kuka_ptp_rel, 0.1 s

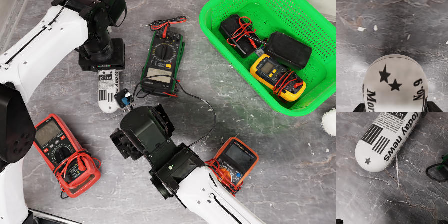R joints 56 114 74 -7 4 5, 303 121 76, 45 53 -72, 75 -66 -1, 79. L joints -9 129 107 -69 0 -27, 432 236 52, 0 1 -100, 31 -95 -1, 51. Camera 153 3 750, 28 7 -96, 25 -97 0

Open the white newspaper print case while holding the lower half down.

R: PTP_REL {A1 0.34, A2 0.50, A3 0.22, A4 0.33, A5 0.24, A6 0.31}
R: GRIP(78.2)
L: PTP_REL {A1 0.02, A2 -0.06, A3 -0.54, A4 0.52, A5 0.00, A6 0.03}
L: GRIP(10.4)
